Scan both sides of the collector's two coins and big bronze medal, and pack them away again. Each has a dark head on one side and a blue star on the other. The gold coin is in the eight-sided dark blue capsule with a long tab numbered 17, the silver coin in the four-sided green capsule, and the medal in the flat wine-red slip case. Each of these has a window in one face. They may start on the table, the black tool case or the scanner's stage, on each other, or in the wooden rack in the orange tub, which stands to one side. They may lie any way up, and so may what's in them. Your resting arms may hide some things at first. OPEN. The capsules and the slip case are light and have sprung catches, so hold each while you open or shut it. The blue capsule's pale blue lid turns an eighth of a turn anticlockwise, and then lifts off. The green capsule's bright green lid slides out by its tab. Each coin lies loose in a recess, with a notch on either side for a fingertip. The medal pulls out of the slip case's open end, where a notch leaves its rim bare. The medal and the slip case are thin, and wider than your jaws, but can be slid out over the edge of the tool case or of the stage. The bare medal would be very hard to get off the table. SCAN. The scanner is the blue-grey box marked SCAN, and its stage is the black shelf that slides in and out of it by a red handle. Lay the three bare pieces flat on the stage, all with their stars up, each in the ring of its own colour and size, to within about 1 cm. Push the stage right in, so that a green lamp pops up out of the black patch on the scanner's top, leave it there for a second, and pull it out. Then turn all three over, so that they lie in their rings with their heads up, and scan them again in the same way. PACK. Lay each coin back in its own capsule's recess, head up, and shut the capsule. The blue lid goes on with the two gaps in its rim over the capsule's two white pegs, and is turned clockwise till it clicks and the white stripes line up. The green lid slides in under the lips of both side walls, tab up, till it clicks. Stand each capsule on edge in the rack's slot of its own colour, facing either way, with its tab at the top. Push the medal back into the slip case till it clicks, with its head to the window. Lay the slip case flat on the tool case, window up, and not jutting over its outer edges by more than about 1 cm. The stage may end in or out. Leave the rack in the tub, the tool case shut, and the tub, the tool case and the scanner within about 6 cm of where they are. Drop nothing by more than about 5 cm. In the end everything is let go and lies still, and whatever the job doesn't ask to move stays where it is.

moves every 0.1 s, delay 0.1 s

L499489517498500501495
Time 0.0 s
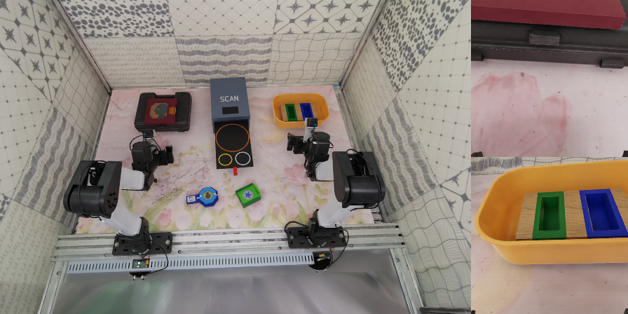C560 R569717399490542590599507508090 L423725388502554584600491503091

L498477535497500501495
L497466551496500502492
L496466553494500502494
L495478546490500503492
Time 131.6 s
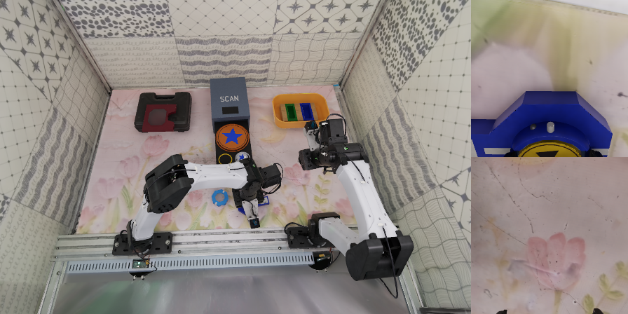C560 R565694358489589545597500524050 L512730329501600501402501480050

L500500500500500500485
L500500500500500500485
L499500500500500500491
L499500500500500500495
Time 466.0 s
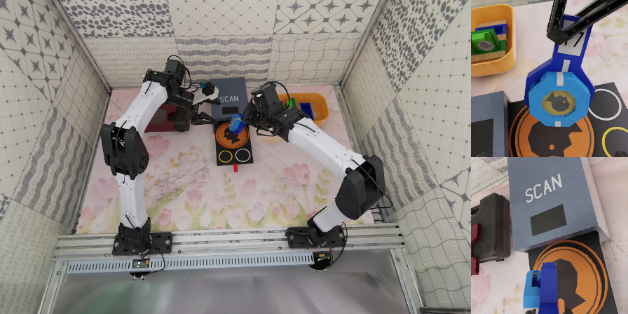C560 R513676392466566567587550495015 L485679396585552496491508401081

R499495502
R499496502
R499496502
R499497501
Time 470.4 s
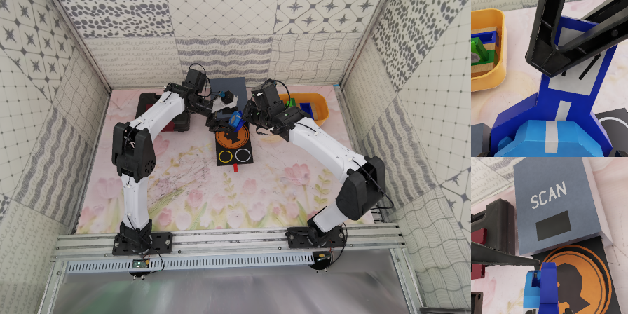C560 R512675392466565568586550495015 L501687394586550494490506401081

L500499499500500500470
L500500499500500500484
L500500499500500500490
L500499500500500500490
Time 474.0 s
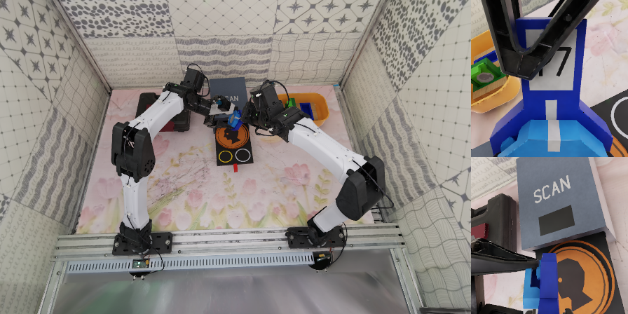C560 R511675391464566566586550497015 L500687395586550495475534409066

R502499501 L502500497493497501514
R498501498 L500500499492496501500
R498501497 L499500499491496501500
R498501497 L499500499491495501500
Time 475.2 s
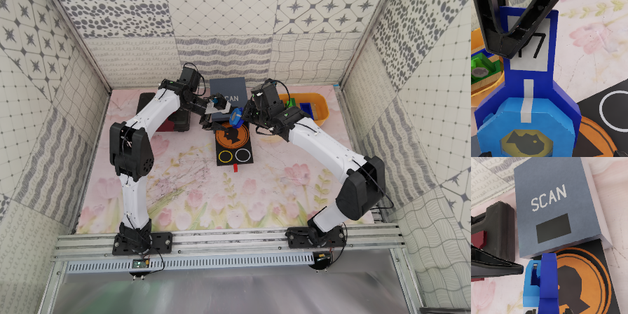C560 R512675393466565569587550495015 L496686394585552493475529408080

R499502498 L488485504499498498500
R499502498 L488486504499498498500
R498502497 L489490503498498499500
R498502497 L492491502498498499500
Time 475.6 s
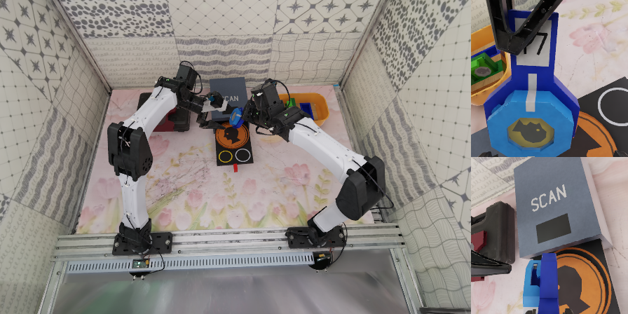C560 R512675393466565569586550495015 L493683394586551493475530408080

R499502498 L494492503499498499500
R500502498 L496494503498497499500
R500502498 L496494504498497499500
R500502498 L496494504498497499500
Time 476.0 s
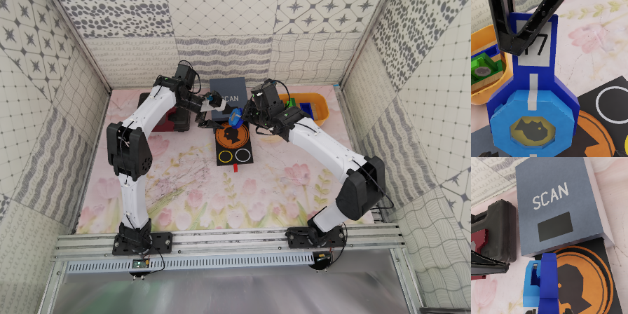C560 R512675392465565568586551496015 L493683394586551493474530408080

R501502499 L496494503498497499500
L496494503499497499500
L498495502
L499495501
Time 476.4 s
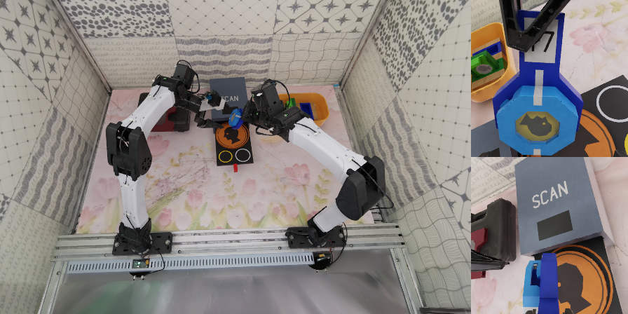C560 R512675392465565568586550496015 L491682395586551494477528407080

L500496500
L500497500
hold
hold
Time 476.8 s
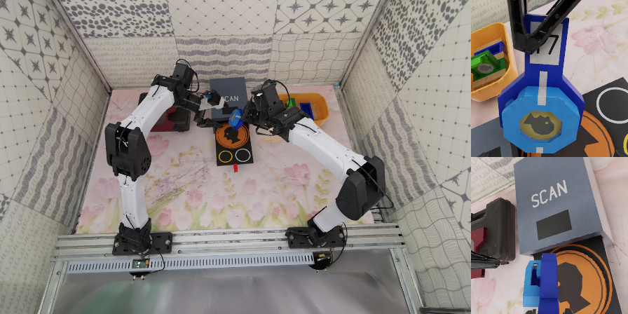C560 R512675392465565567586550496015 L491681395586550495477529407080

hold
L500502500
L500502500
L500502499
L500502499
L500502499
L500502499
L500502499
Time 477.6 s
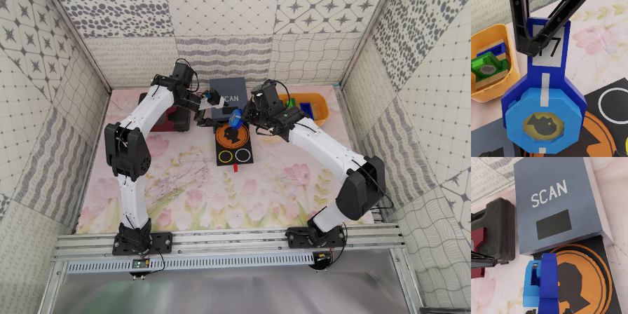C560 R512675392465565567586550496015 L492681395586550495477529407080

hold
hold
hold
hold
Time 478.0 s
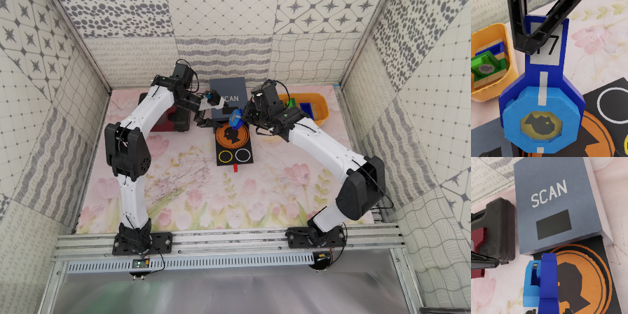C560 R512675392465565567586550496015 L491681395586550495477529407080

hold
L510508498500502499500
L519516496499503499500
L519516496499503499500
L521517498
L520518501500502498500
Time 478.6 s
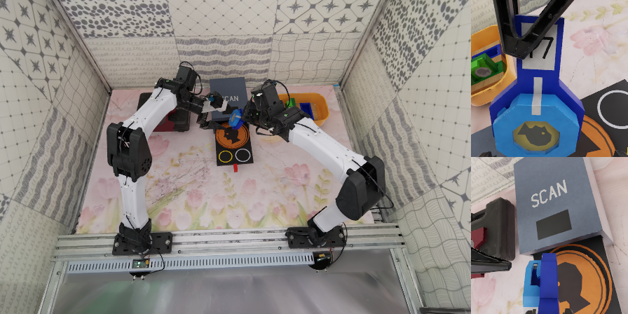C560 R512675392465565567586550496015 L495684393587550493475530408080

L515518504
L515519504499501499500
L516518505499501499500
L516521504499501499500
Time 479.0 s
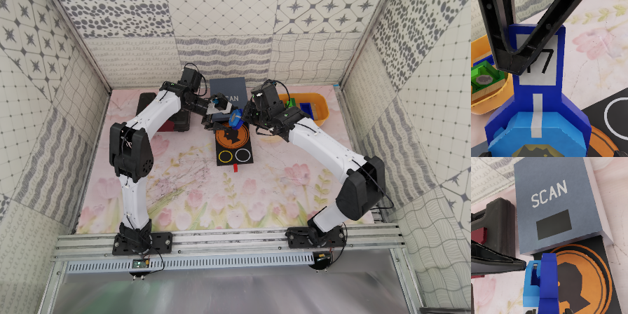C560 R512675392465565567586550496015 L499684394588548494475534409080

L513522503
L509522503496500501500
L506519503496500501500
L502513505497499501500
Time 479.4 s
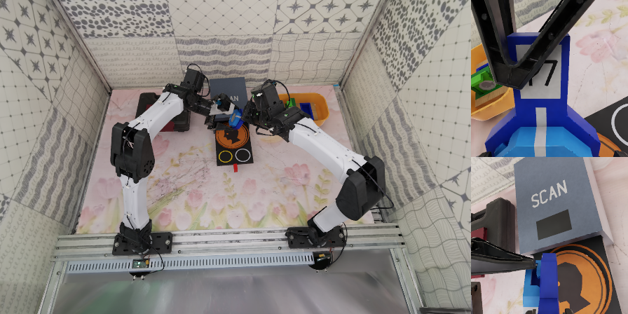C560 R512675392465565567586550496015 L501685394588547495475536410080

L499507507499499500500
L499508507
L501508505
L501508505
L501508504
L501508504
L501508504
L501508504
L501508504
L501507504
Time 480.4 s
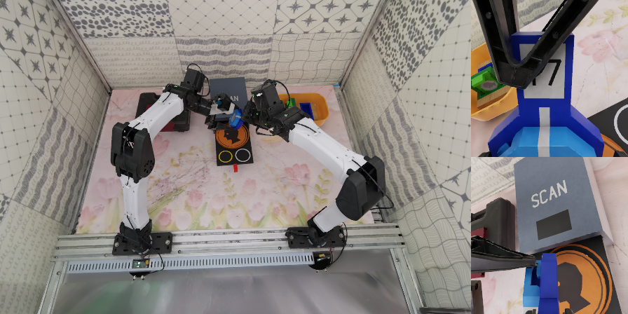C560 R512675392465565567586550496015 L501686395588547495476535410080

L501503503
L501499502
L501496501
L500497500
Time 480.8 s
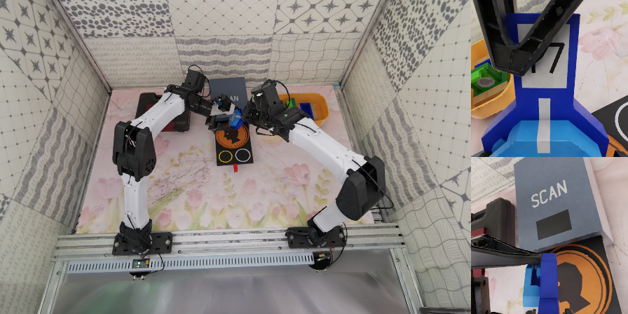C560 R512675392465565567586550496015 L501687395588547494476535409080

hold
hold
L500500499500500500472
L500500499500500500472
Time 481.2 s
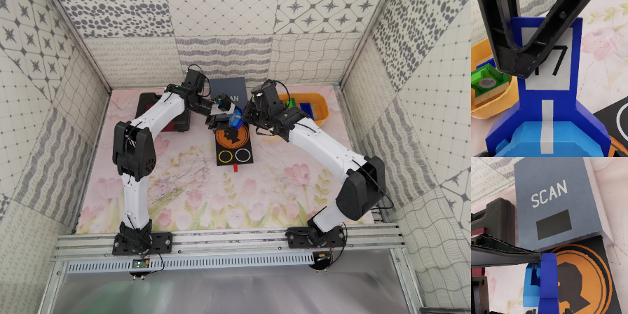C560 R512675392465565567586550496015 L501687396588547494476535410068

L500500499500500500485
L500500498499500500491
L500500499499500501491
L500500499499500500491
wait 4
R500499501501500500514
R500499501501500500514
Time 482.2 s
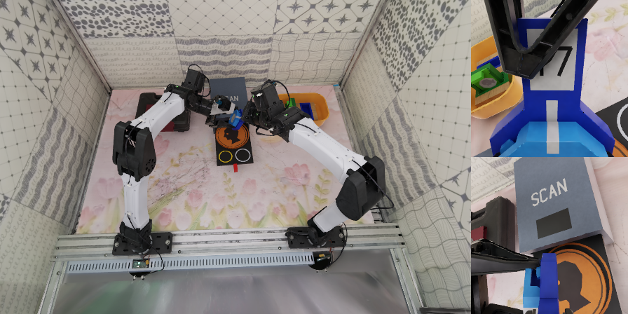C560 R512675392465565567586550496016 L501687396588547495476535409062

R500499501500500500512
R501505499
R500509498497500498500
R500509498497500498500
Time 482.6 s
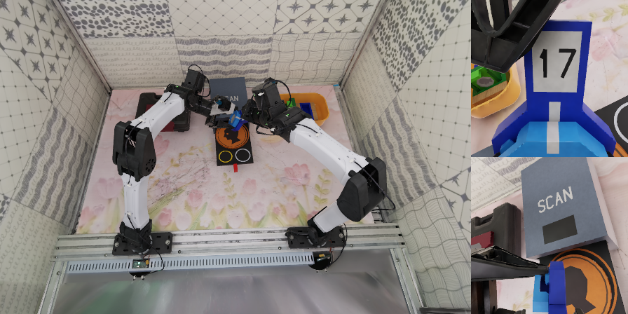C560 R512673393465563570585552497027 L501687395588547494476533409062

R500509497502503498500
R500510496506506498500
R499510495511508498500
R497502495515509499500
R499493499519511501500
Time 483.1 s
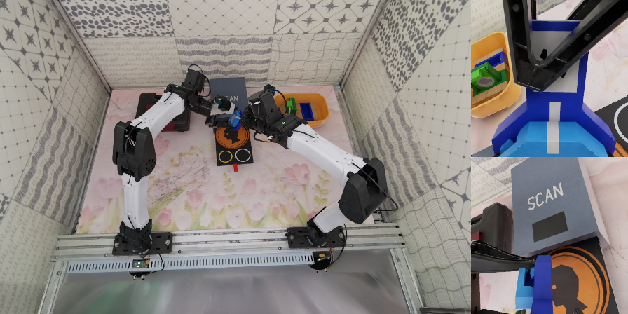C560 R511679390471559575588548496027 L501687395588547494476534409062

R500489501520512502500
R501488504516510502500
R502488505511507502500
R502489505507505502480
